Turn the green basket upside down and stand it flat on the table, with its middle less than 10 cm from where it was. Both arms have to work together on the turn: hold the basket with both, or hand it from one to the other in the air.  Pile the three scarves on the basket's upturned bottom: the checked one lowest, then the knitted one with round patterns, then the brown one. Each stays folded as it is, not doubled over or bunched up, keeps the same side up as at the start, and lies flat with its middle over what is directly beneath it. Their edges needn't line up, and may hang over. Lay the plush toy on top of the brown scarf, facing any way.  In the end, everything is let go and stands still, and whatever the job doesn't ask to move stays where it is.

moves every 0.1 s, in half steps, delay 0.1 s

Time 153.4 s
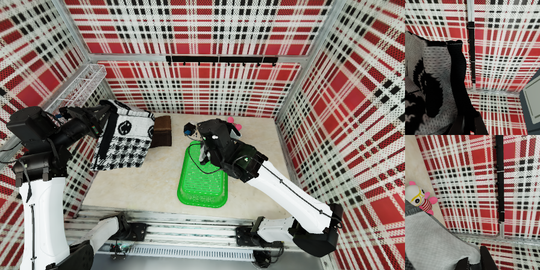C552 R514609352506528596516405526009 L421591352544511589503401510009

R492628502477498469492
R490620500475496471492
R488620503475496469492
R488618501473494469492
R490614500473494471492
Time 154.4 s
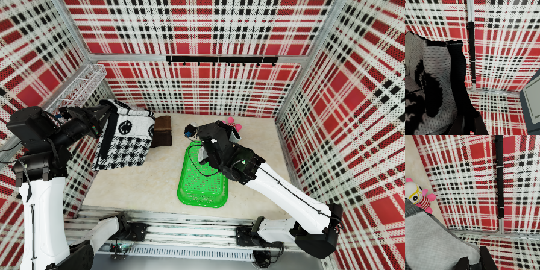C552 R515610352509525596517404523009 L421591352544511589503401510009

R488614501471492469492
R488614501471492469492
R488614501471492469492
R488614501471492469492
R500500500500500500492
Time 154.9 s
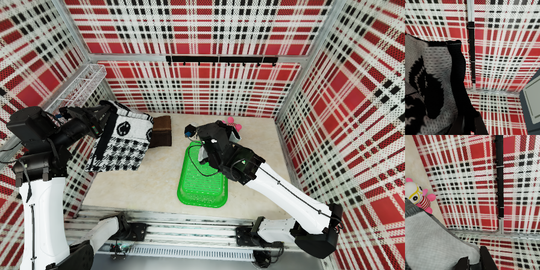C552 R515610352509525596517404523009 L421591352544511589503401510009

hold
R500504500
R496516502
R496518504
R496516504
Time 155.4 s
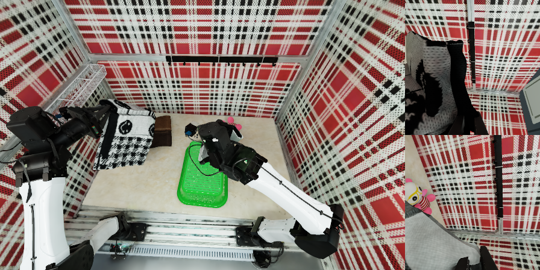C552 R515609351509525596518404524009 L421591352544511589503401510009

R496516504
R496516504
R496516504
R496514504
R498510502
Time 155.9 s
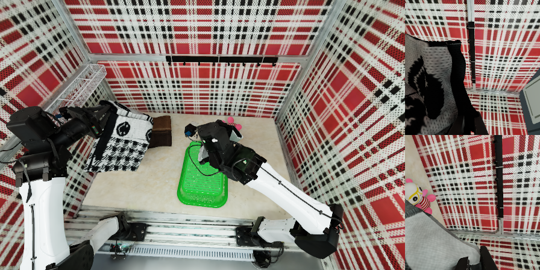C552 R515609352508525597518404523009 L421591352544511589503401510009

R500510500
R500510500
R500510500
R500510500
R500510498
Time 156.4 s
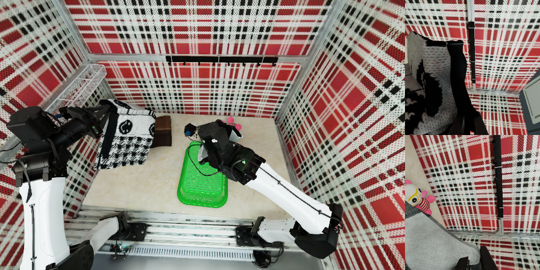C552 R515609352509524597519404522009 L421591352544511589503401510009

R500510498
R500510498
R500510498
R500508500
R500508500
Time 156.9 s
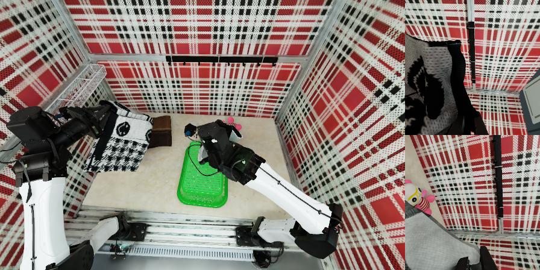C552 R515609352509524597519404522009 L421591352544511589503401510009

R500508500
R500508500
R500508500
R500506500
R500506500
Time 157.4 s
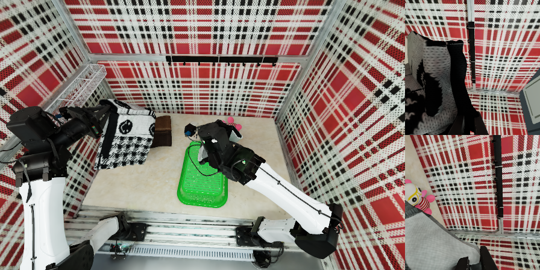C552 R515610352509524597519404522009 L421591352544511589503401510009

R500506500
R500506500
R500506500
R500504500
R500504500
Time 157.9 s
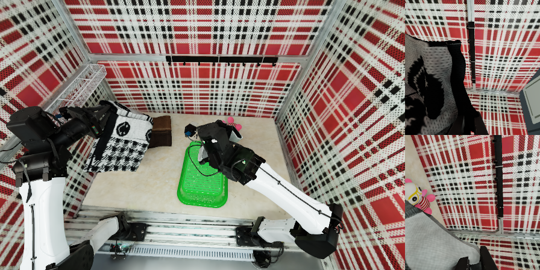C552 R515610352509525596518404523009 L421591352544511589503401510009

R498504500
R498504500
hold
hold
hold
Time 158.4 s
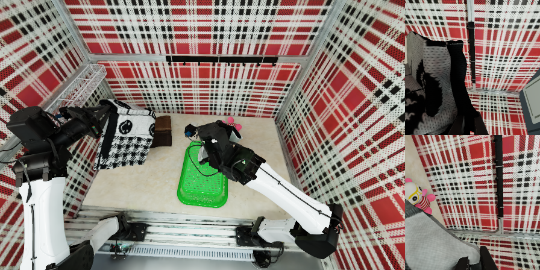C552 R515610352509525596518404523009 L421591352544511589503401510009

hold
hold
hold
hold
hold
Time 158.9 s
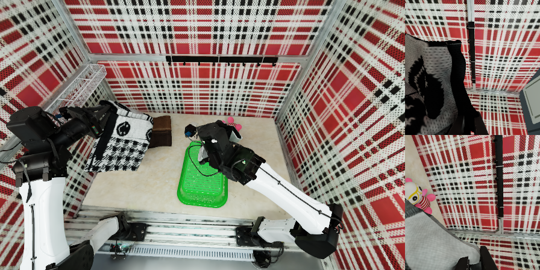C552 R515610352509525596518404523009 L421591352544511589503401510009

hold
hold
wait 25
R498498502500500498492
R498496502500500496492
R494490506502498490492
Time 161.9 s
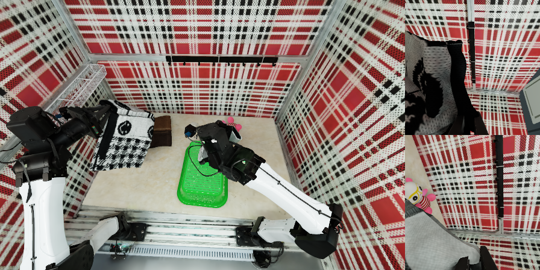C552 R515610352509525596517404523009 L421591352544511589503401510009

R492484508503498486492
R489476515505496482492
R485468519507496480492
R475462529509496478492
R472454535511498477492
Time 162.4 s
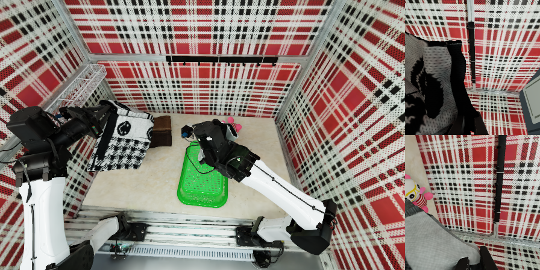C552 R511610355509525596504403525009 L421591352544511589503401510009

R464448544515498477492
R458442548517498479492
R454440552519498485492
R450438556522500489492
R454436556524502497492
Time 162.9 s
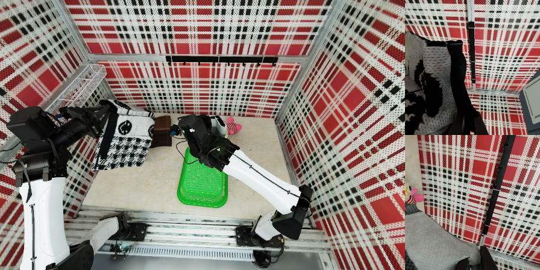C552 R498612365508524597484404525009 L421591352544511589503401510009

R458432556526504503492
R470426549526506507492
R478422543527506511492
R488424537525508513492
R493426530525508515492
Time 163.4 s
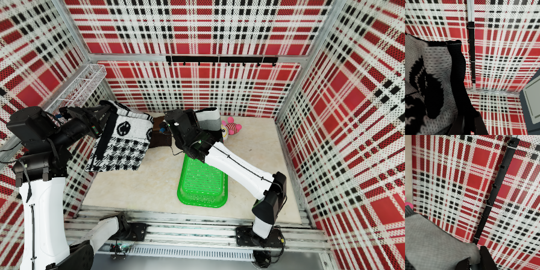C552 R486614373506520598475406521009 L421591352544511589503401510009

R503424524523508517492
R511424518523508519492
R519422511523510521492
R522422507523510521492
R522422507521510523492
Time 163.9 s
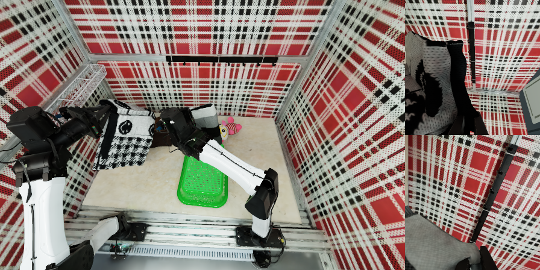C552 R483614376506519598472406520009 L421591352544511589503401510009

R524422507521510523492
R524422507521510523492
R524426503521508521492
R518430499521508521492
R514438495519506519492
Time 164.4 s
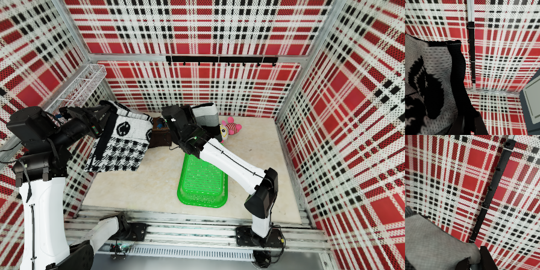C552 R485612377508517598475405519009 L421591352544511589503401510009

R512446493515504515492
R508458494511502512492
R508470494506500508492
R506478494504500506492
R506486494
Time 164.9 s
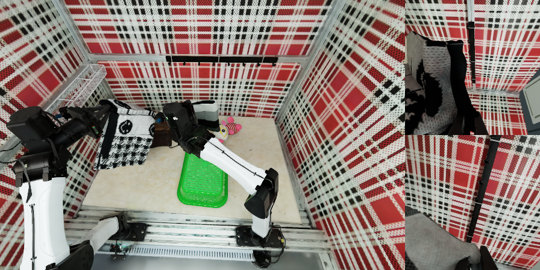C552 R485606378509512599481403513009 L421591352544511589503401510009

R504488494
R504490496
R504494498
hold
hold
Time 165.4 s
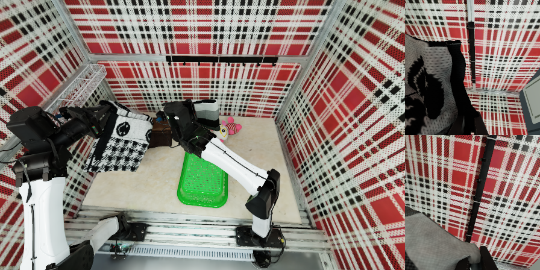C552 R486605377509511599483402512009 L421591352544511589503401510009

hold
hold
hold
hold
hold
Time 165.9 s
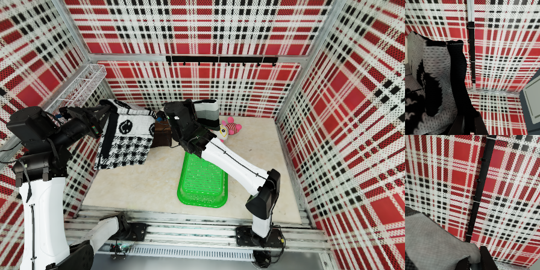C552 R486605377509511599483402512009 L421591352544511589503401510009

hold
hold
hold
hold
hold
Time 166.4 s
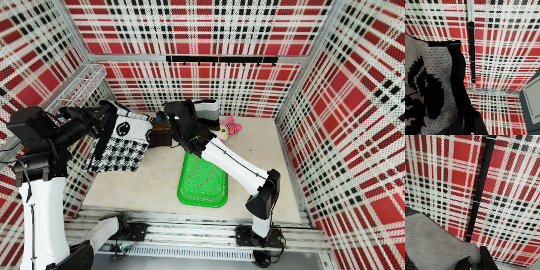C552 R486605377509511599483402512009 L421591352544511589503401510009

hold
hold
hold
hold
hold
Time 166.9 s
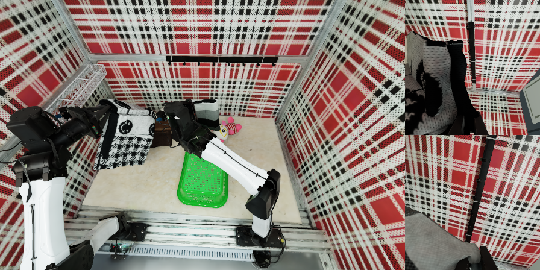C552 R486605377509511599483402512009 L421591352544511589503401510009

hold
hold
hold
hold
hold
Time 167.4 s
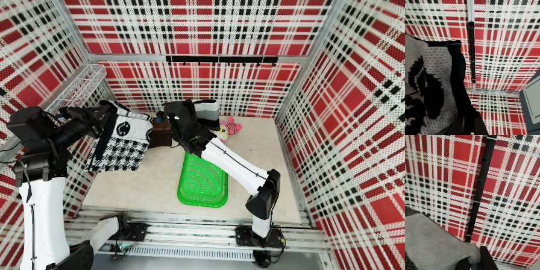C552 R486605377509511599482402512009 L421591352544511589503401510009

hold
hold
hold
hold
hold
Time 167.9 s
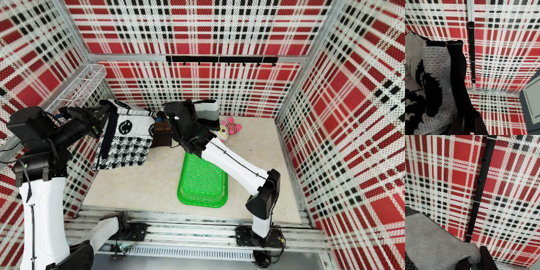C552 R486605377509511599482402512009 L421591352544511589503401510009

hold
hold
hold
hold
hold
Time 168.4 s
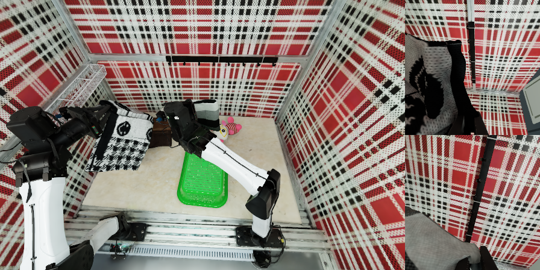C552 R486605377509511599482402512009 L421591352544511589503401510009

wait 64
R500504500
R502510500
R508522498498500500492
R512532497496502502492
R524538495494502504492
R536532494492502506492
R550528494490502508492
R558528491488502509492
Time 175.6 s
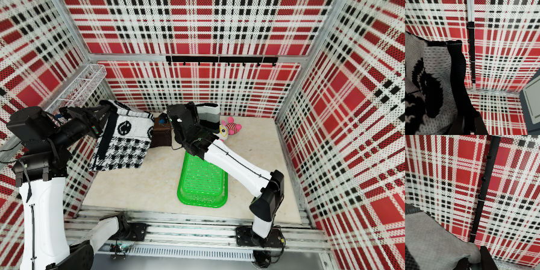C552 R491607376510513599487402514009 L421591352544511589503401510009

R558536487486502507492
R557542483484500505492
R553546478484500507492
R551548472484500507492
R547552466484500507492
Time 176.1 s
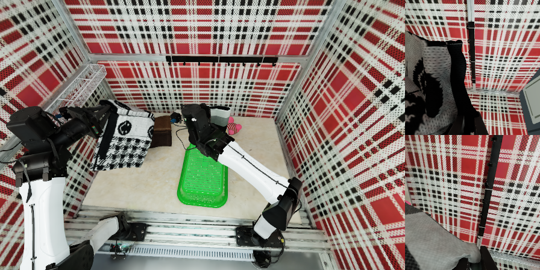C552 R503609373511518598494402519009 L421591352544511589503401510009

R542556462482500507492
R540560458482500507492
R536564454482500507492
R532570451482500505492
R524574447480500503492
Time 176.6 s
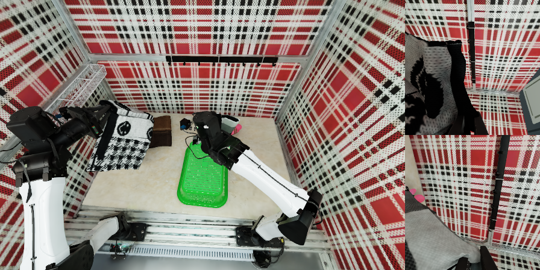C552 R512613365510524597501403524009 L421591352544511589503401510009

R516578445480500499492
R503584440478500497492
R497588440480500495492
R498590444480502493492
R502580456484504493492
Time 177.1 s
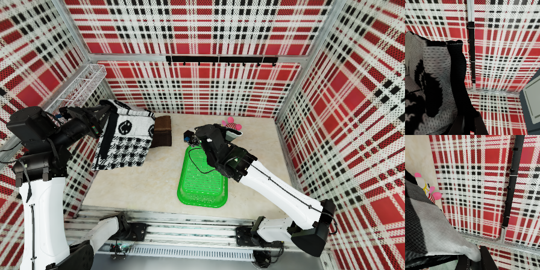C552 R513621355507531595504405531009 L421591352544511589503401510009

R507566468488506493492
R511548479492508492492
R513538487494508492492
R514530491496508490492
R514528491496506490492
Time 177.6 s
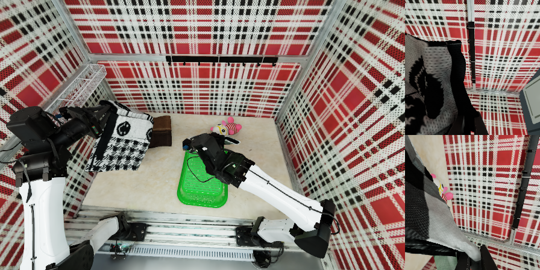C552 R511627351506536593506407536009 L421591352544511589503401510009

R512528491495506488492
R512528491497506488492
R512524493498506490492
R510516498498504492492
R508504500
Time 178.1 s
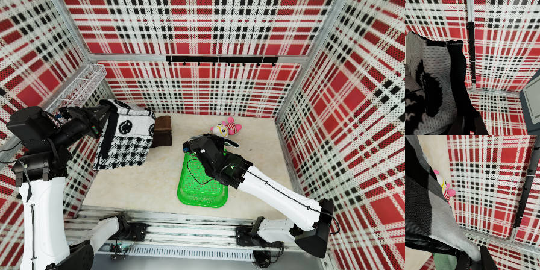C552 R513630350510537592502407537009 L421591352544511589503401510009

hold
hold
hold
hold
hold
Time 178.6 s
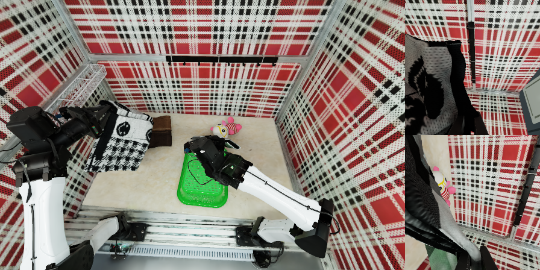C552 R513630350510537592502407537009 L421591352544511589503401510009

hold
hold
hold
hold
hold
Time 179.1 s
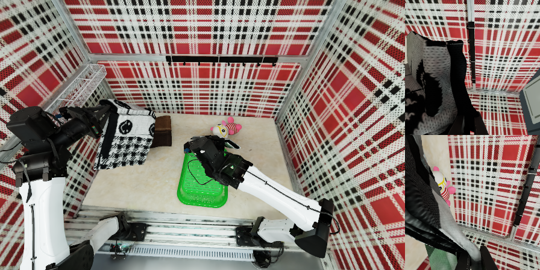C552 R513630350510537592502407537009 L421591352544511589503401510009

hold
hold
hold
hold
hold
